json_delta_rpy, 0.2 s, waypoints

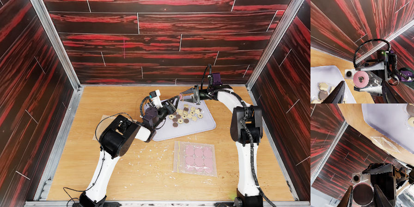R 514 -94 158, 7 97 -24, -83 -8 -55, 29. L 490 -51 168, 74 -65 16, -48 -34 81, 55. Camera -126 52 899, 63 0 -78, 0 -100 0

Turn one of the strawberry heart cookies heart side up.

{"right": {"position": {"x": -2.8, "y": -4.4, "z": 5.5}, "rotation": {"roll": 1.9, "pitch": 1.5, "yaw": 0.5}, "grip": 0.29}, "left": {"position": {"x": 4.7, "y": 3.8, "z": 7.4}, "rotation": {"roll": -2.1, "pitch": -1.5, "yaw": 0.9}, "grip": 0.60}}
